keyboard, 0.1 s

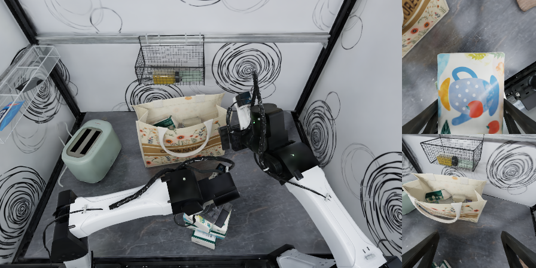R 106 512 460, -31 48 82, 93 0 36, 94. L 27 665 282, 21 91 35, 85 1 -53, 93. Camera 879, 0 77 64, 100 -1 0

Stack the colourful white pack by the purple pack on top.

L> a7 r15 s4 i1 l1
